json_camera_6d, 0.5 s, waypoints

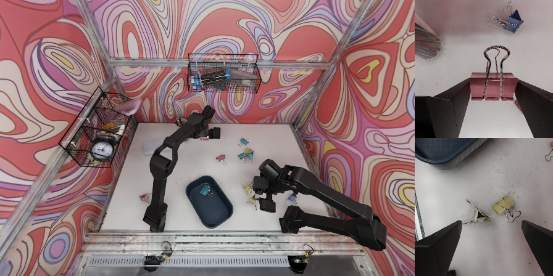R 233 241 775, -31 43 85, 18 -85 50, 71. L -18 -8 983, 7 27 96, 100 3 -8, 46. Camera 883, 1 -64 -76
{"right": {"position": [0.233, 0.241, 0.775], "rotation": [-0.934, -0.307, -0.183, 0.181, -0.848, 0.498], "gripper": 0.071}, "left": {"position": [-0.018, -0.008, 0.983], "rotation": [0.054, -0.962, 0.268, 0.996, 0.035, -0.078], "gripper": 0.046}}

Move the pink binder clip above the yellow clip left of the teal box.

{"right": {"position": [0.233, 0.241, 0.775], "rotation": [-0.934, -0.307, -0.183, 0.181, -0.848, 0.498], "gripper": 0.071}, "left": {"position": [-0.165, 0.049, 0.960], "rotation": [-0.473, -0.841, 0.264, 0.871, -0.400, 0.286], "gripper": 0.000}}
